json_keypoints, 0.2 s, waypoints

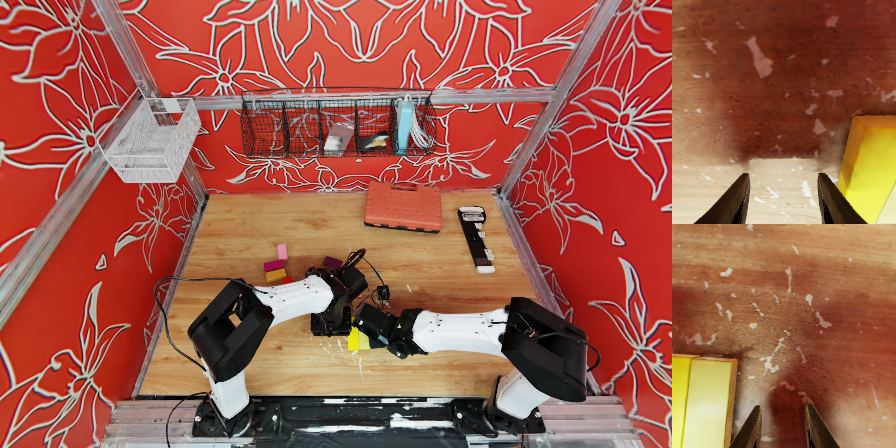R 208 -60 23, 47 3 -88, 9 -100 1, 33. L 202 80 22, -2 0 -100, 0 -100 0, 46. Camera -107 53 869, 63 1 -78, -1 -100 -2
{"right": {"points": [152.2, -64.3, 128.8, 205.9, -34.0, 22.4, 210.6, -86.7, 23.0]}, "left": {"points": [203.8, 79.7, 142.2, 201.8, 46.8, 22.1, 201.9, 113.3, 22.3]}}

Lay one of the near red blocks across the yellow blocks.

{"right": {"points": [152.1, -70.4, 167.9, 204.7, -40.4, 61.1, 209.4, -92.1, 61.5]}, "left": {"points": [202.4, 84.4, 183.3, 201.7, 51.9, 63.2, 201.5, 117.6, 63.4]}}
